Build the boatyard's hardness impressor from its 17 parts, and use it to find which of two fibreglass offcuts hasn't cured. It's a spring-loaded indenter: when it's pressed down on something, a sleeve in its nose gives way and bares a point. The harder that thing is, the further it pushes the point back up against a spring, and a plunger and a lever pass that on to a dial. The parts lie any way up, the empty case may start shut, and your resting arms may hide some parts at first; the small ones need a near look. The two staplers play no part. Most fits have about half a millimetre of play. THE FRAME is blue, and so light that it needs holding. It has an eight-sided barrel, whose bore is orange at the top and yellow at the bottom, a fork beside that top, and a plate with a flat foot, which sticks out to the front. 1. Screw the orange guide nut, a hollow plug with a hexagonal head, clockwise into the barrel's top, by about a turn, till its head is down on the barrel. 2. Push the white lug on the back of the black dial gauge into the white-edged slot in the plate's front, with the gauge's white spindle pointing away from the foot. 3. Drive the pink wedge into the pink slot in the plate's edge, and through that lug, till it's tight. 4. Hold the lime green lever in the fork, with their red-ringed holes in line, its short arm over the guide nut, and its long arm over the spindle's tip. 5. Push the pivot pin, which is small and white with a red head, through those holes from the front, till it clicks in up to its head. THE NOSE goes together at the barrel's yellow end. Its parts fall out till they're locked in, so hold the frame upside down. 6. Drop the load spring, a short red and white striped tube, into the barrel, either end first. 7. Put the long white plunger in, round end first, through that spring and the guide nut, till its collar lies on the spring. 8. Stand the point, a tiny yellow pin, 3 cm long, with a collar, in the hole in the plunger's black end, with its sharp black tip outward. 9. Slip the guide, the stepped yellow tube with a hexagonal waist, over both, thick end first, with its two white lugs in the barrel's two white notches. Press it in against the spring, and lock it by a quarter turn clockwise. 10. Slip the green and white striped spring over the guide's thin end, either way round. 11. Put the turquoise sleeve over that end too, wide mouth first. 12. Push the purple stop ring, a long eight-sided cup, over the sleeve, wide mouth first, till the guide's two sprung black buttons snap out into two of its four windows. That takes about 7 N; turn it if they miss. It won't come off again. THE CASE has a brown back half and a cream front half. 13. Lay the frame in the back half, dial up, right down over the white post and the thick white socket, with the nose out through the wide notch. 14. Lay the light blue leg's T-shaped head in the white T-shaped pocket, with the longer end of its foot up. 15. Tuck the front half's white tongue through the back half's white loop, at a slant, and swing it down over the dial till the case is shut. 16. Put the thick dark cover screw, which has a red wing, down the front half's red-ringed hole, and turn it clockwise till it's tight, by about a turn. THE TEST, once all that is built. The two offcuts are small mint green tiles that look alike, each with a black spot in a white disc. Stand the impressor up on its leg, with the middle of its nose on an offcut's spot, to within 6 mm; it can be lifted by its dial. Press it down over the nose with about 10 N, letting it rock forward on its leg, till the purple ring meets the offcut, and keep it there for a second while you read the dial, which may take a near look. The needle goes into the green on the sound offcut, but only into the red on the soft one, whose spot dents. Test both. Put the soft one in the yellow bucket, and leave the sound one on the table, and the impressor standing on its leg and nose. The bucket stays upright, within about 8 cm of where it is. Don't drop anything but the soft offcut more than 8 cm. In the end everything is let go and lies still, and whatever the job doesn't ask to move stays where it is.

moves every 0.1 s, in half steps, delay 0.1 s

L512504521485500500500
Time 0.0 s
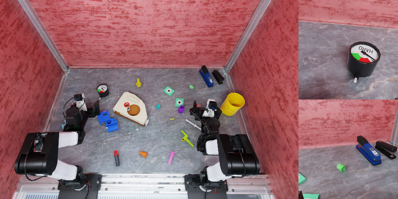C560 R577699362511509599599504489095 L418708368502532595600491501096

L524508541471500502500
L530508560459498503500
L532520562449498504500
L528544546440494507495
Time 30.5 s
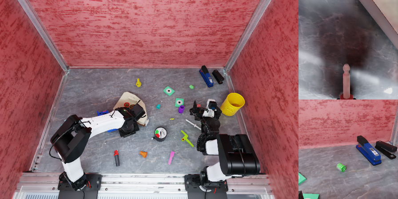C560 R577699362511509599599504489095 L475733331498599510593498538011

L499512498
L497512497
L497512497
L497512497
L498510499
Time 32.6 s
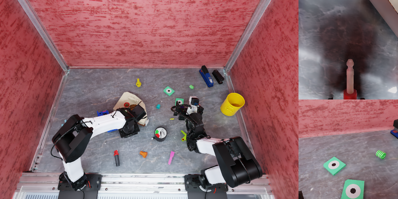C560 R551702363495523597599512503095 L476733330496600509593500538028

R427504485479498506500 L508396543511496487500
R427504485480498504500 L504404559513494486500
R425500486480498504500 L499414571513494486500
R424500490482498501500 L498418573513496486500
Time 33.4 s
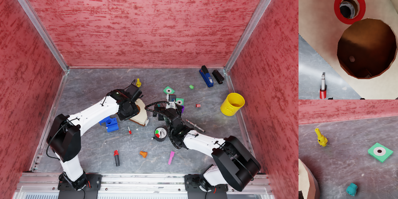C560 R521700360482538591598517512095 L477711350506597522588484544028

R425522492477498494500 L486432568513500488500
R423520491479498493495 L484428567515500487500
R423518487482498495495 L482426570515500487500
R425520484481498493500 L477426567516500489500
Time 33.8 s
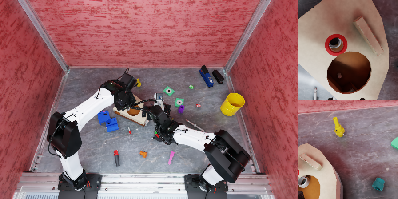C560 R506701359478546586597517515092 L474703361510595529586477546028

R426520480483498490500 L475424565518500489500
R426518480483498490500 L472424562518500491500
R427518477485498490500 L470424561518502491500
R427520477485500490500 L465422560518500491500
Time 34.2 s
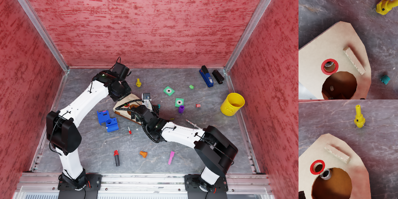C560 R491702357475553581597517519091 L469694371513592536583470547028

R427520479486500487500 L462422557521500492500
R427520479488500487500 L459422553519498493500
R429520483490498486500 L451422547518496491500
R428522487489498484500 L446422543516492489500
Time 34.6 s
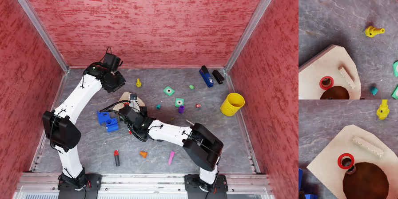C560 R477703354473558577596516522091 L463685380514589544580464548028

R428524489489498484500 L439426534513490488500
R428528489491498484500 L436434523508486485500
R430532487491498482500 L436444510504482484500
R432534486491498482500 L438450501499480482500
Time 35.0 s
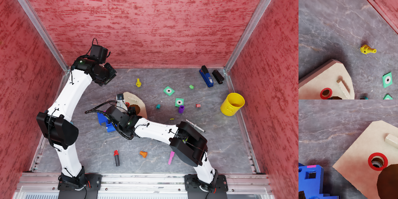C560 R462704353472562573596513526091 L452677386514586549573458554028

R432540482492496479500 L442452494498476480500
R436544479492496479500 L445452489498476478500
R437548474492496479500 L448458484498474478500
R443562483492496479500 L446452478497472476500
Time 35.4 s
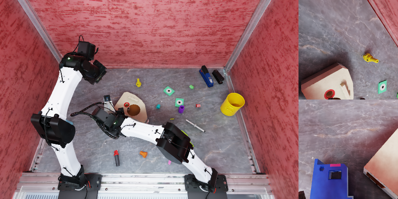C560 R447708351471565570595510530091 L441675385513587547562456565028

R452574493494498479500 L443444477499470475500
R469572501495498481500 L452438478502474479500
R492556500495500483500 L448434471504470476500
R507532496496500487500 L444434464501468473500
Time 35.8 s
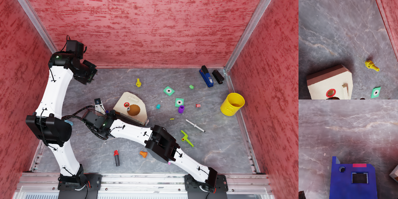C560 R437716350473569567595506532091 L431673383513589544547456577028

R507512496499502490500 L435432456500462471500
R503504497 L432422451502460470500
R503506497 L439424438502460470500
R505514496500500494500 L444428429500462471500
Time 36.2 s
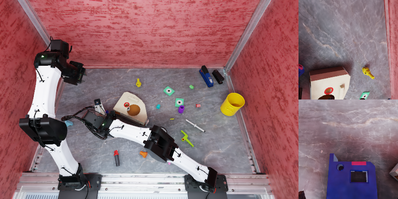C560 R438717350474570567595504532091 L419671379514590541524457587028

R505516496500500494500 L468438440504472478500
R506514498 L480460431499480484500
R504512499 L488482420496486487500
R504506499 L485492413494488487500
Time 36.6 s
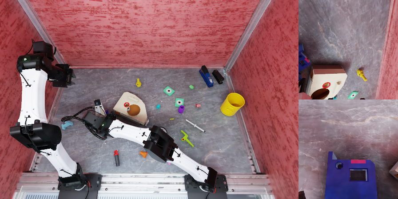C560 R438718350476570567595503532091 L412668370515590540506459591028

R502504499 L485496411495490489500
L490498413498492492500
L499504415498496494500
L502510418499500496500
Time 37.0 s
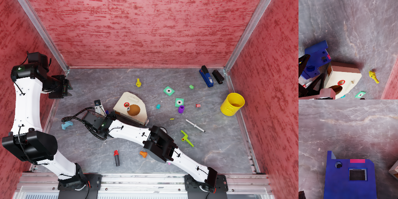C560 R438718350476570567595502531091 L409673356517593532498468595028

L501512425501500498500
L504512432501502498500
L503500453506504498500
L504496463508504500500
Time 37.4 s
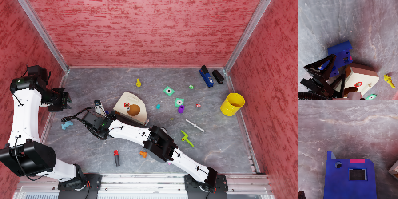C560 R438718350476570567595502531091 L409679343518595524495476597028

L503496468510504499500
L505498467508504498500
L504492472508504498500
L504490478510504499500
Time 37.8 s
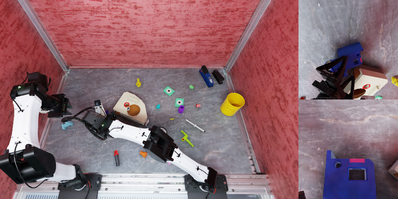C560 R438719350476570567595502532091 L409683338519596522494479598028

L505490480510504499500
L505488482510502499500
L504486484510502499500
L504488484510502499500
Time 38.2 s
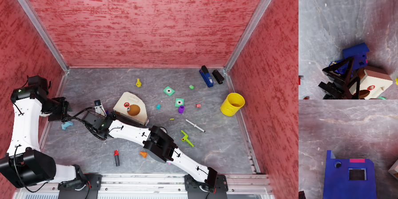C560 R438719350476570567595502532091 L410685335519596521494480598028

L504488484510502499500
L503484489510504499500
L505480495510504499500
L503478497510504499500
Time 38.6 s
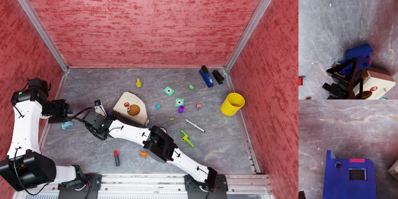C560 R438719350476571567595502532091 L410686333519596520494481598028

L503478497510504499500
L503478497510504499500
L503478497510504499500
L503480497510502499500
L504484499508502500500
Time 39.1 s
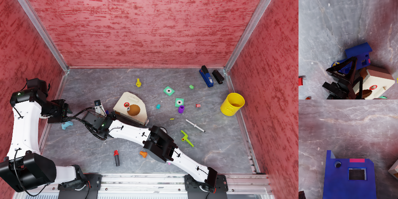C560 R438719350476571567595502532091 L410685333519596522495478598028

L502492499
hold
hold
hold
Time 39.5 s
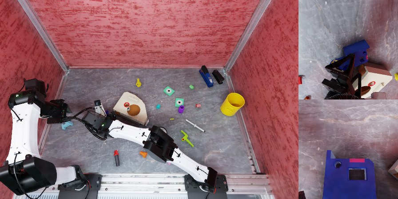C560 R438719350476571567595502532091 L410683332520595525496476597028

R499514517
R496524528
R494526537500502500500
R488516537
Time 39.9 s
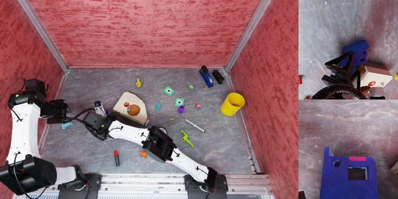C560 R438723350478571566595500532091 L410683332520595525496476597028

R488498539500502508500
R493498533500502506500
R493498527500500506500
R492496523
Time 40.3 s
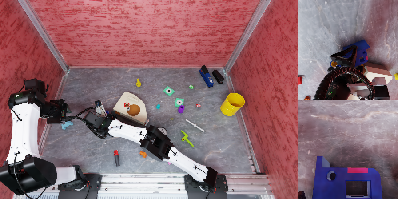C560 R437726354478571567595499531091 L410683332520595525496476597028

R491498521
R492502523
R493504525
R495504520
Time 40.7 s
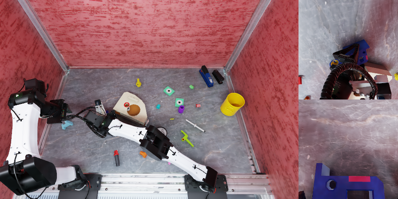C560 R436727356478570568595500532091 L410683333520595525496475597028

R496502516
R497500511
R497500511
R496500509
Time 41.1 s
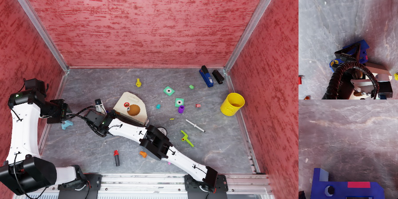C560 R436728357478570568595500532091 L410683333520595525496475597028

R498500509
R499498504
R499496502
R498496501
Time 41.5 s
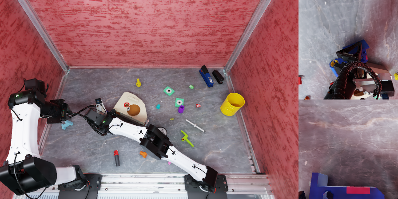C560 R436728358477571567595501532091 L410683333520595525496475597028

R498496501
hold
hold
hold
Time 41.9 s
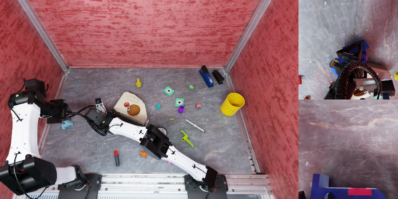C560 R435728358476571567595502532091 L410683333520595525496475597028

hold
hold
hold
hold
R500498500500500500460
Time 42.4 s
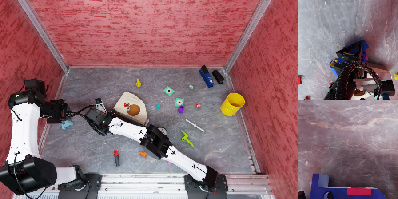C560 R436728358476571567595502532091 L410683333520595525496475597028

R500498500500500500460
R500498500500500500460
R500498500500500500460
R500498500500500500460
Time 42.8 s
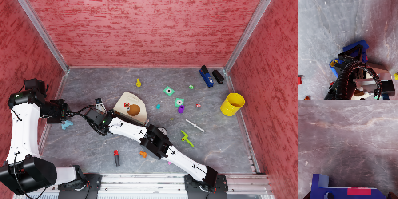C560 R436728358477571567595502532070 L410683333520595525496475597028

R501498502500500500460
hold
hold
hold
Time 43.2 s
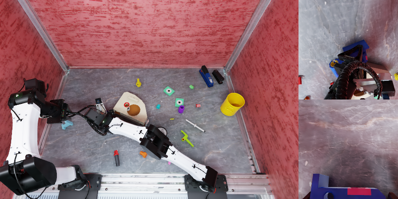C560 R436728358477571566595501532070 L410683333520595525496475597028

hold
R501498502500500500522
R500500500500500500522
R501490487500500500520
R503482474
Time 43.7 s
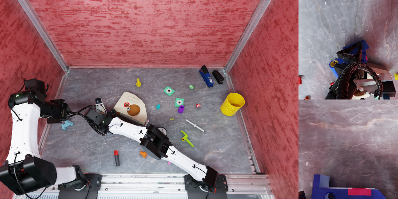C560 R436727358477571567595502532090 L410683333520595525496475597028

R512462453
R522438438
R516432439501498502496
R503430453504498505500
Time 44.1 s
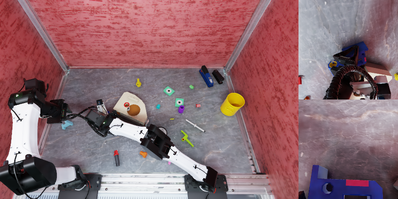C560 R439727354479573565595500531090 L410683333520595525496475597028

R497442476504500507500
R504456491504502505500
R507464494503504503500
R505464495503502503500
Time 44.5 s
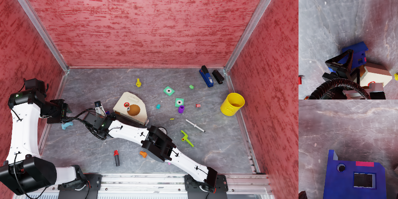C560 R438723350477572565595501533087 L410683333520595525496475597028

R505462495505502503500
R503462495505502505500
R503464497505502505500
R501468496
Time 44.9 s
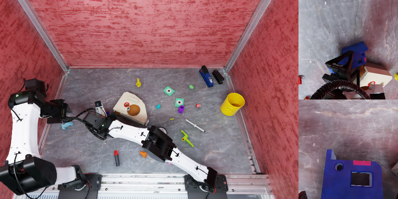C560 R439722350478572565595501532087 L410683333520595525496475597028

R497480497
R496496495
R497508497
R498510499
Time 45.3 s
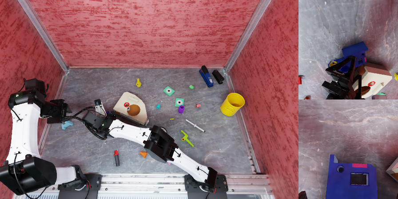C560 R439718350477570567595502531087 L410683333520595525496475597028

R498506501
R498506501
R499506502
R500506500
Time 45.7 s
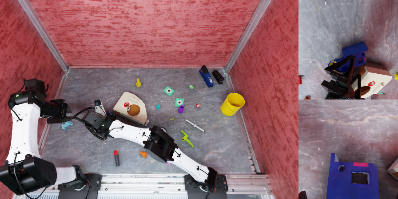C560 R438718349476570567595502531087 L410683333520595525496475597028

R500506500
R500506500
R500506500
R500506500
R500506500
R500506500
R500506500
R500506500
R500506500
R502520514499504498500
R503530526499508498500
R504536530499508498500
R504542530499508496500
R509540533499506496500
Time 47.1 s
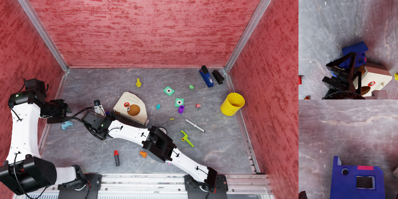C560 R437720350476570567595503531087 L410683333520595525496475597028

R507530533499506498500
R506526529
R503518524
R500520521
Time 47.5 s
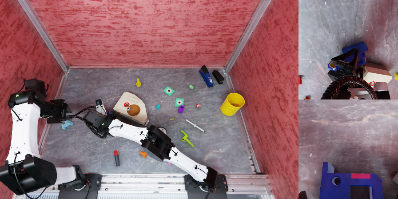C560 R437724354478570568596502529087 L410683333520595525496475597028

R502522520
R500524523
R504524522
R505520517
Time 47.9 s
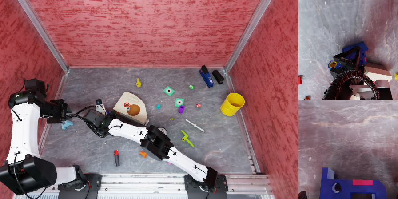C560 R437725355478570568596503528087 L410683333520595525496475597028

R504516513
R503512510
R503512510
R503514510
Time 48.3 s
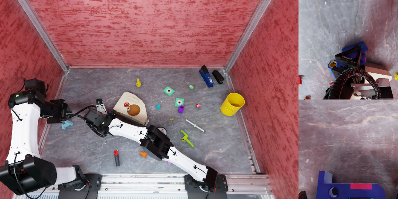C560 R437726356478570568596503528087 L410683333520595525496475597028

R503512510
R502510508
R502504501
hold
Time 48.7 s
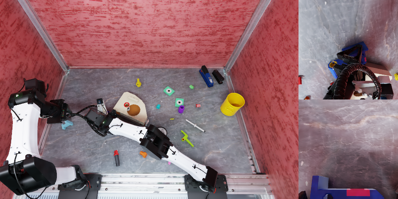C560 R437728358479570568596502527087 L410683333520595525496475597028

R499498496
R499498496
R499498496
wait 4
R499498498500500500460
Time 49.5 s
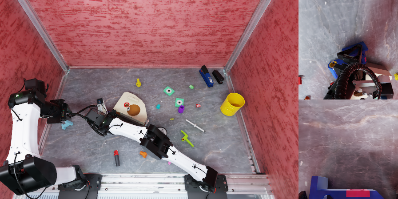C560 R437728357479571568596502527087 L410683333520595525496475597028

R499498498500500500460
R500498500500500500460
R500498500500500500460
R500498500500500500460
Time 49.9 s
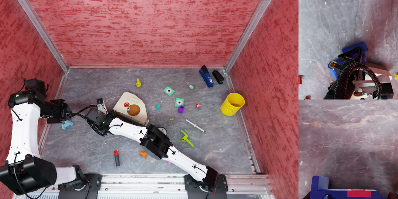C560 R437728357479571568596502527070 L410683333520595525496475597028

hold
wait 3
R500498500500500500522
R500500500500500500522
R503490489500500500520
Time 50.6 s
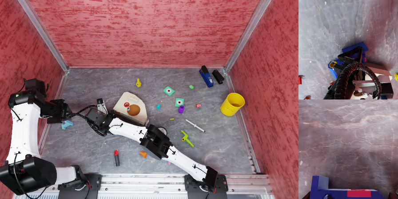C560 R438728357479571567596502527081 L410683333520595525496475597028

R502480477
R508458456
R515434437
R511432443501500504495
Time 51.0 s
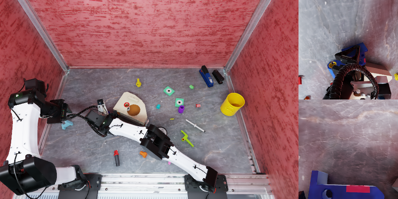C560 R439728355481572567596500528091 L410683333520595525496475597028

R504436462504502505495
R502452487504504507500
R508472500503506503500
R511478503503506503500
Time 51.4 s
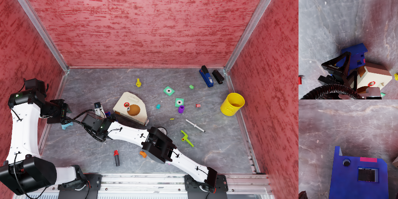C560 R438722347478572565595501530087 L410683333520595525496475597028

R509476504505506503500
R507474504505504505500
R507474504505504505500
R504474505505504505500
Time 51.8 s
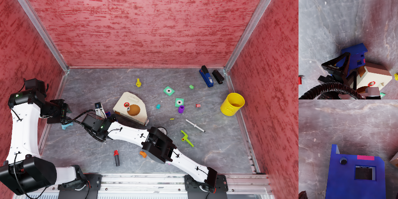C560 R439722347480573565595500530087 L410683333520595525496475597028

R495472505504504507500
R495480505504502505500
R495488504
R494490502
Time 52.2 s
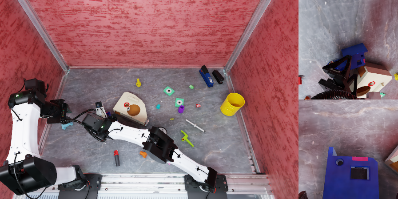C560 R440720348480572567596500528087 L410683333520595525496475597028

R494492502
R496494501
R496494501
hold
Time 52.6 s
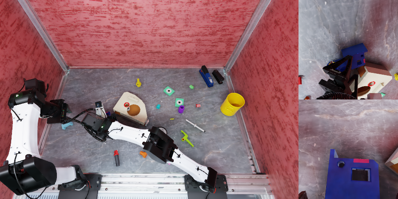C560 R440719348479571567596501528087 L410683333520595525496475597028

hold
hold
hold
hold
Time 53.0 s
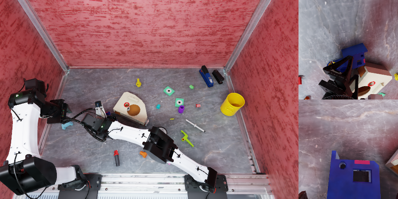C560 R439719348479571568596502528087 L410683333520595525496475597028

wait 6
R502516516500504500500
R504526528500508500500
R506534536500510500500
R509552537497508497500
R513578532495506491500
R511592524494504487500
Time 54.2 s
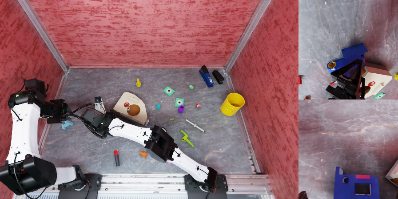C560 R438714352477568570596507526087 L410683333520595525496475597028

R507588517494502487500
R504574513495502491500
R504566513495502491500
R504566515495502491500
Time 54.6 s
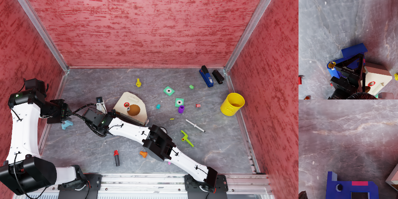C560 R438718355479569570597505524087 L410683333520595525496475597028

R505570517495500491500
R512576511495500489500
R513574509494500487500
R509572504495500489500
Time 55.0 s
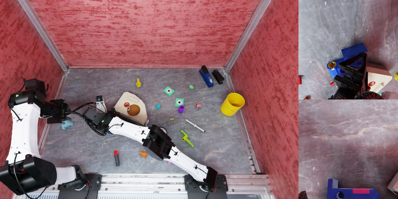C560 R438718357479568570597506523087 L410683333520595525496475597028

R509572502494500487500
R509570502495500489500
R509568502495500489500
R511558501495500489500
